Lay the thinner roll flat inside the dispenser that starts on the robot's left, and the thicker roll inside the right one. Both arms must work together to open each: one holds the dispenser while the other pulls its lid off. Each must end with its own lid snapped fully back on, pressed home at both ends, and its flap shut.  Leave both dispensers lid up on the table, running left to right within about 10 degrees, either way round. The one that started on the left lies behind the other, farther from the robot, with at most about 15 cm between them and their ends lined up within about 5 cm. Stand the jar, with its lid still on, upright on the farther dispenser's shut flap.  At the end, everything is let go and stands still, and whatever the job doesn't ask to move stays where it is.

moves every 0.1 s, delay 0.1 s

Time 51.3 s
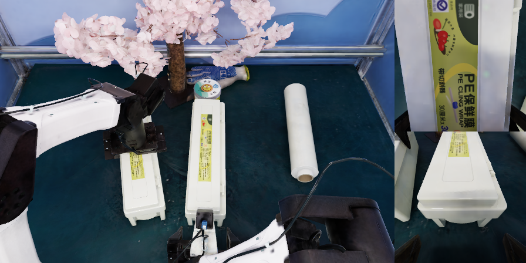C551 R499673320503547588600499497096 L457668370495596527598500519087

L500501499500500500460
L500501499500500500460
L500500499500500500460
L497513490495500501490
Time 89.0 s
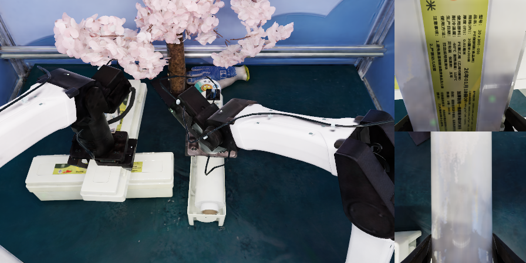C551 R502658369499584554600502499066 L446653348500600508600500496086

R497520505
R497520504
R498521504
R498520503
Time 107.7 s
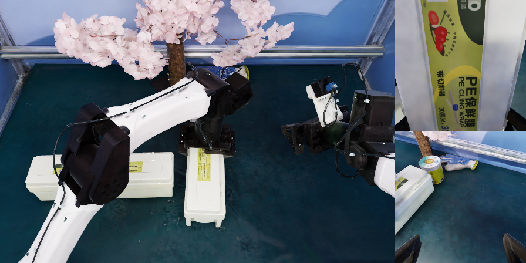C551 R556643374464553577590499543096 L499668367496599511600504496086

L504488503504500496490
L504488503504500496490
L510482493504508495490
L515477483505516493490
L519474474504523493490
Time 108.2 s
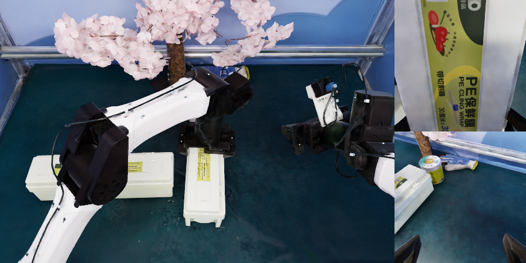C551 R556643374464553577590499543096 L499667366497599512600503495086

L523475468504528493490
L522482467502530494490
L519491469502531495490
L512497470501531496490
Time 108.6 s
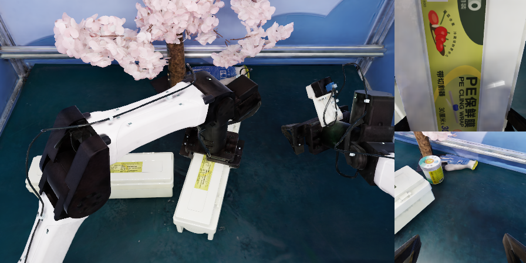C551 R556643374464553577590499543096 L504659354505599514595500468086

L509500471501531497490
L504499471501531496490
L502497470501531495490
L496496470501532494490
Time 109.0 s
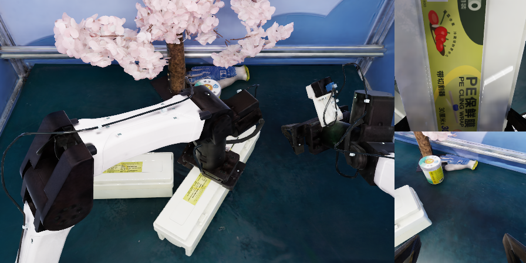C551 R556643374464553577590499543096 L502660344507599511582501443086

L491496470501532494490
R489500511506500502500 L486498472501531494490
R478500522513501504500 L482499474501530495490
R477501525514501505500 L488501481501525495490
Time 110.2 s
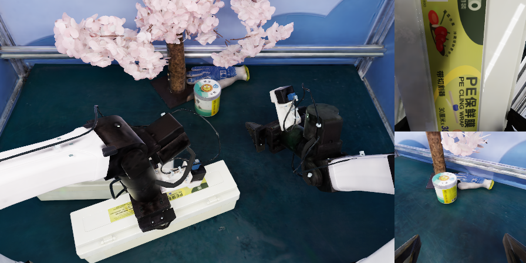C551 R535653385455533583587498548096 L471657326513599507534502406086

R485509514508502505500 L476507492496520497490
R480516515507501504500 L469508492496521497490
R484513513505502504500 L474508491496519498490
R484509515506502504500 L474508492496521498490
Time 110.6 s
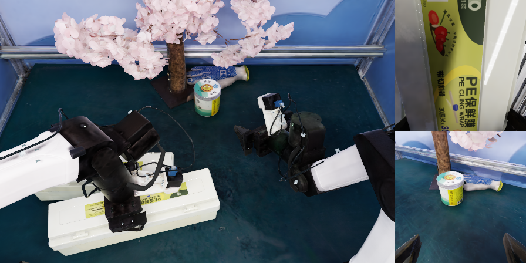C551 R528661387452531582586499550096 L459657325513599506522503402086

R482506519507502504500 L474509494496523497490
R477513522507501504500 L469510496496525496490
R484510517505502503500 L478509496496520497490
R484510520505502504500 L483512497496516497490
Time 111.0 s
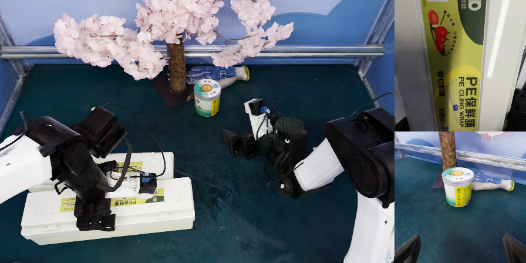C551 R521667390450528582585499552096 L446657326513599505508504400086

R482508525506502504500 L486516499496512496490
R482507525506502504500 L490517500496509495490
R482508527504502503500 L492520500496505495490
R484505530503503503500 L499522500496505495490
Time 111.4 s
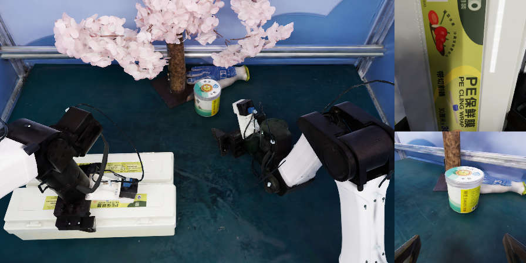C551 R516670396449524582585499553096 L440659326512599504503503400086

R490501526503503502500 L504524498495505495490
R497504516501503501500 L506524495494504495490
R503509505498503500500 L508519496494504495514
R503510503498503500500 L509514497494503495512
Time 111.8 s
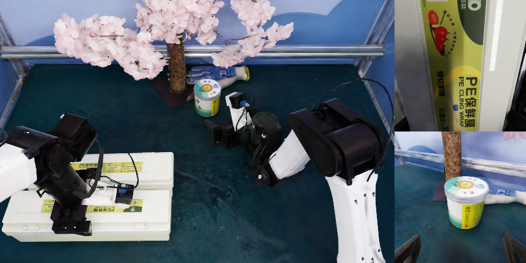C551 R511668402448519583585499553096 L438664325511599503501503400086

R503510503498503500500 L510511498494503494511
R503510503498503500500 L509511495493502495500
R502508503 L507513492492502496500
R501504503 L507513492492502496500
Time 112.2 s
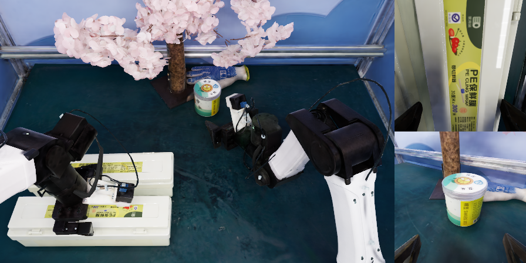C551 R512671402450521584586499552096 L439663327514599506500506400097

R500500502 L504503487489502498500
L499491482488501501500
L497488483490501501500
L497481487493500501500
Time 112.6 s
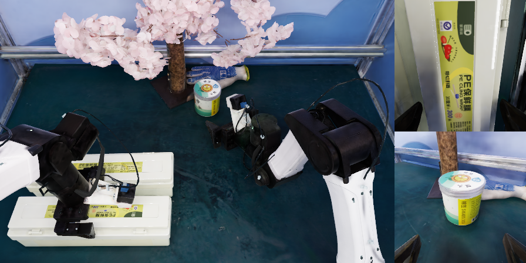C551 R512671403451521584586500551096 L440662326516599500499500400097

L497482488494500501500
L497480490495500501500
L499481493497500501500
L499485493
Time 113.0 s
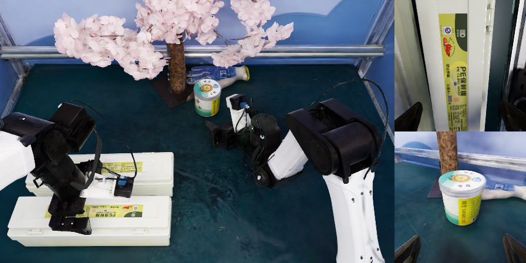C551 R512671403451521584586500551096 L440656325516599499499499400097

L499489494497500501500
L499491495498500500500
L499492496
L500491496
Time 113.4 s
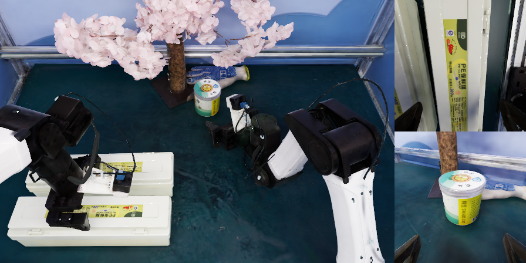C551 R512671403451521584586500551096 L440653326516599499499500400097

L500490497499500500500
L500493497
L499496495
L499498495
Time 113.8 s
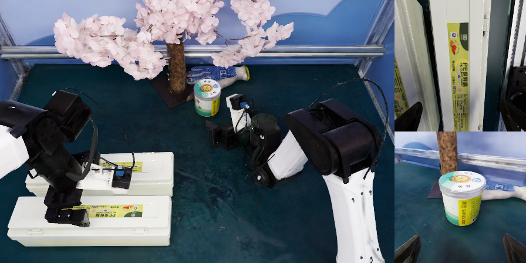C551 R512671403451521584586499551096 L441651326517599501499501400097

L499499495
L499499495
L499499495
L499499496
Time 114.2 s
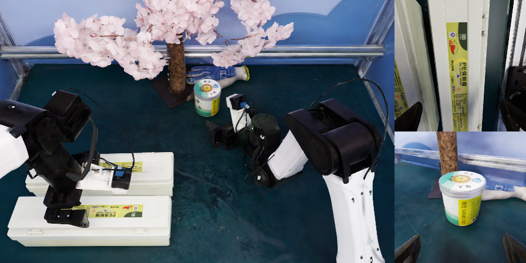C551 R512671403451521584586499551096 L440650326516599500499500400097

L500499497
hold
hold
hold
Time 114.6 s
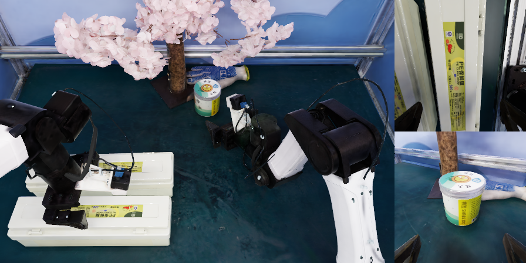C551 R512671403451521584586499551096 L440650325516599498499499400097

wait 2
R496504510498500500500 L485499499500498500500
R491508520497500499500 L470497497499496500500
R491510521496500499500 L468497496499496500500
R490512521495500498500 L466498495499495501500
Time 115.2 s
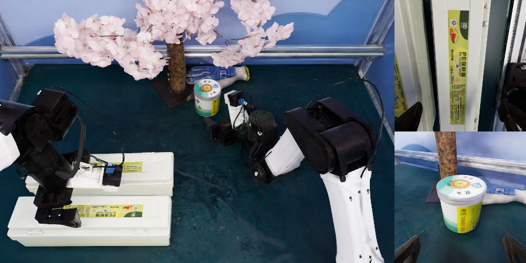C551 R510670408450519585586499551096 L433649326517599501507499400097

R489514521495500498500 L464498496499493501500
R490512518496501499500 L470499496499494501500
R490512518496501499500 L467499497499493501500
R490513517495501499500 L465498497499492501500
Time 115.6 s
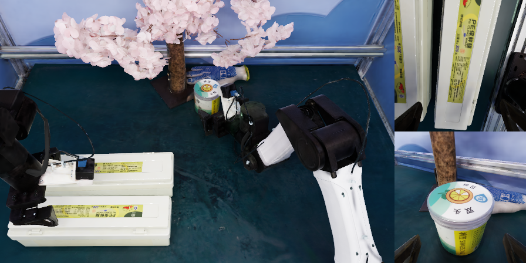C551 R506671415450520584586499551096 L423648325516599502517499401097

R493511516496501499500 L468497498499493501500
R493509517496501499500 L467497498499493500500
R493508518497501499500 L464498498498492500500
R493507516497501499500 L468500498497493500500
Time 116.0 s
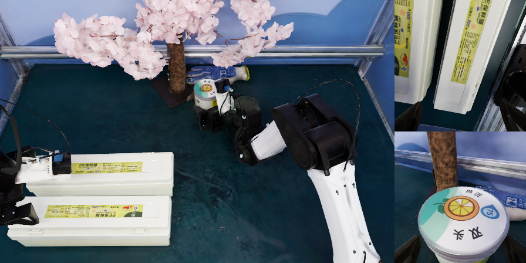C551 R502672421449519584586499552096 L410646325515599506531501405097

R495507512498501499500 L482501498497498500500
R496508508497501499500 L495502497498502500500
R498508506497502499460 L499503496498503500500
R500507504497502499460 L500503497498502500500
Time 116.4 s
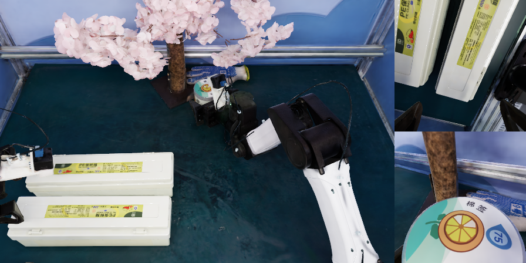C551 R500672424449519584585499552078 L406646325515599506534500406097

R502507501497502499460 L500503497498502500500
R502506501497501499460 L500503497
R502507501497501499460 L500503497
R502507501497501499460 L500503497
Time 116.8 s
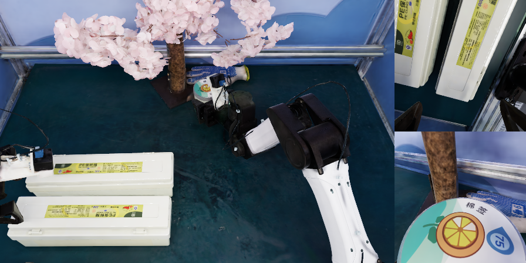C551 R500672424449519584585499552075 L406646325515599506533500406097

R507495492499501500490 L500503497
R511483483502501501490 L499502498
R512482482 L500502498
R517482474501501501490 L500502498
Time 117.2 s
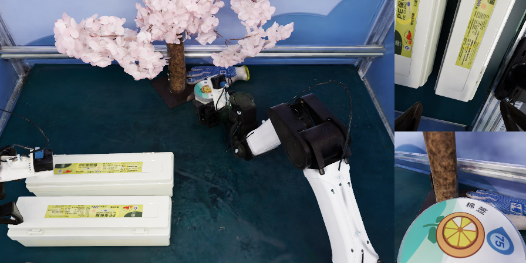C551 R501672422449519584586499552075 L406646325516599505533500405097

R521482470500502501490 L499502498
R527482463499502500490 L499501499
R521481475
R513477473501502501490
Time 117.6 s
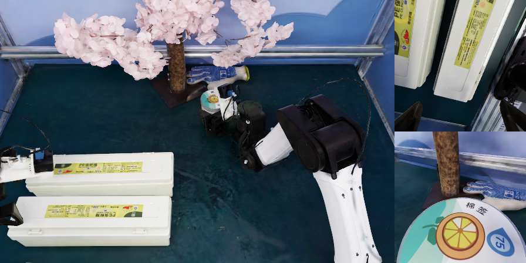C551 R506672410450524583586500551075 L406646324516599504533499405097

R508473469501502501490
R507471465500502500490
R494463469
R481456474504499502490
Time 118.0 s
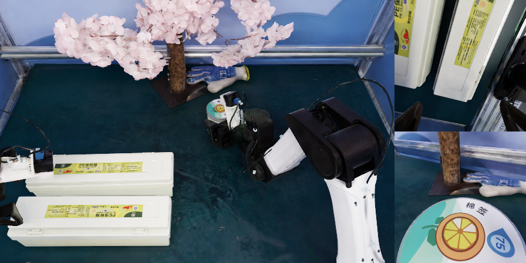C551 R509671401452530582587500550075 L406646324515599504533499405097

R475451476505498503490
R474449478505498503490
R476449479505499503490
R476451480505500503490
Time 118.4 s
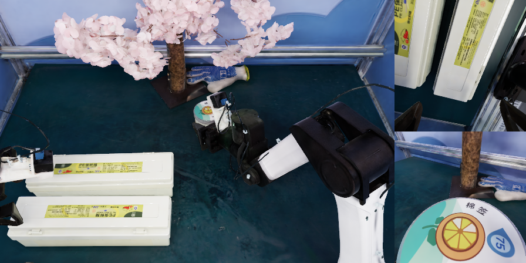C551 R499662393449531580584500554075 L406646324516599504533499405097

R485461487505501503490
R485459489505501504490
R483454490506501505490
R477444488508501506490
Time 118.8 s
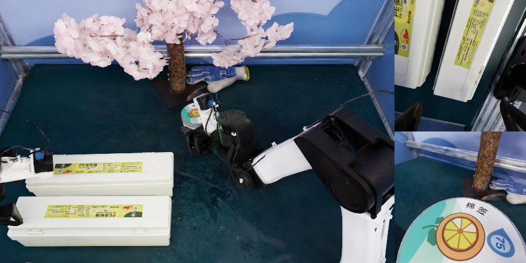C551 R493660386449534579583499555075 L406646324516599504533499405097

R477441490509500507490
R476440490510499508490
R477444489509499508490
R473446486508499508490
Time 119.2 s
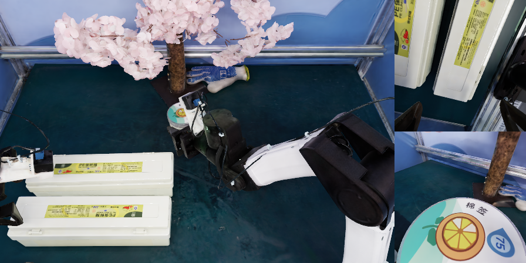C551 R484652382446532578582498558075 L406646324516599504533499405097

R476449487508499508490
R474451486508498509490
R474455485508498509490
R468456482508497509490
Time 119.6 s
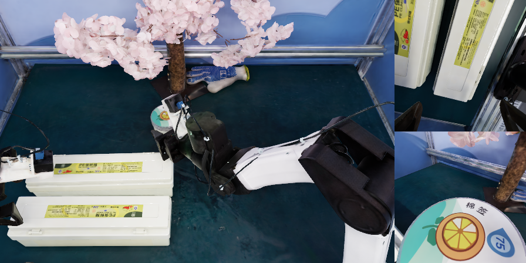C551 R475649375442531576579498561075 L406646324516599504533499405097

R475459486507498509490
R474466486506498508490
R474474486505498507490
R468479483504497507490
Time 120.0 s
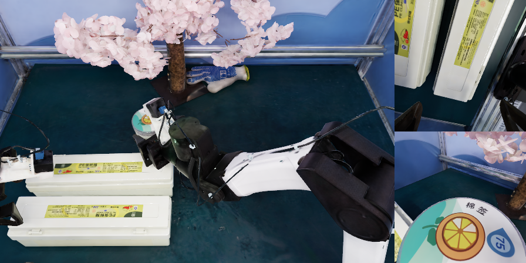C551 R465644369438527573576498565075 L406646324516599504533499405097

R474481486504497506490
R473483486503497506490
R475481488504498506490
R473480489504499507490
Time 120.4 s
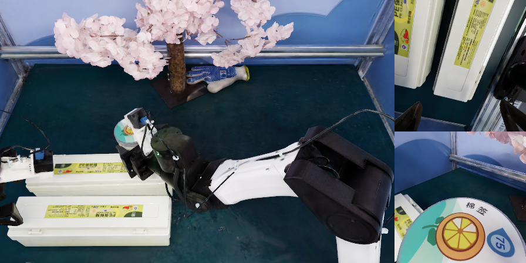C551 R456646362434527570572498569075 L406646324516599504533499405097

R474480487504498507490
R484479493503499507490
R488480497503501507490
R490480499503502507490
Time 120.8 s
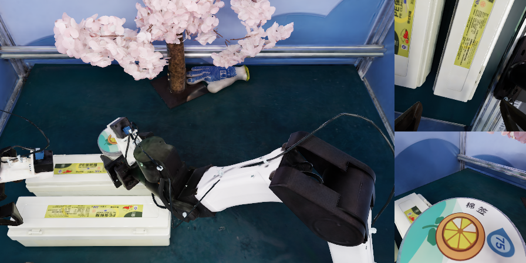C551 R450646357431527567570498572075 L406646324516599504533499405097

R488482498503501507490
R488482496503500507490
R490481497503501507490
R491479499504501507490
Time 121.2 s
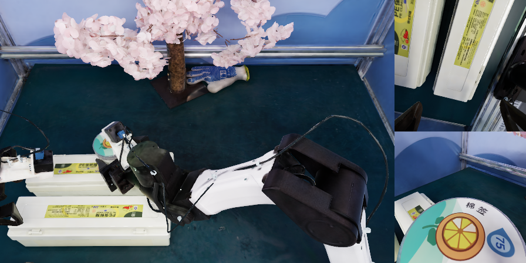C551 R447648355431528567569498572075 L406646324516599504533499405097

R490478499504501507490
R490479499504501508490
R492479500503501508490
R494478501503501508490
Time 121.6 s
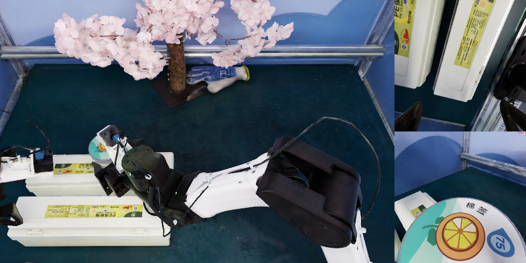C551 R445649354431527567569498572075 L406646324515599504533499405097

R496478502503501507490
R496477503503501507490
R497478503503501507490
R497478503503501507490
R497479502503501507490
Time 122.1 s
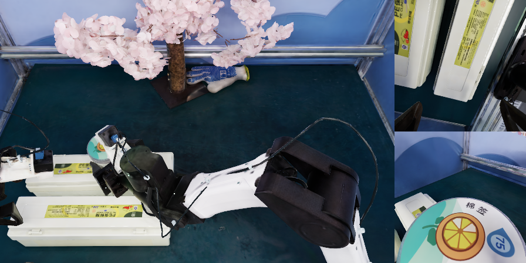C551 R444648354431526568570498572075 L406646324515599504533499405097

R498482502503501506490
R498485501502500505490
R499489500502500503490
R500493500
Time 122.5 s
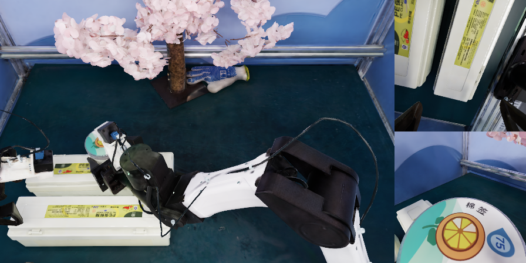C551 R444645355431522568570500571075 L406646324515599504533499405097

R501495500
R501496499
R501497499
R501497499
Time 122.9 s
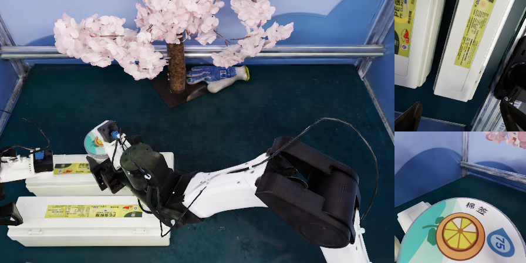C551 R443644355430521569570500571075 L406646324515599504533499405097

R501497499
R501497499
R501497499
R501497500
R501498500
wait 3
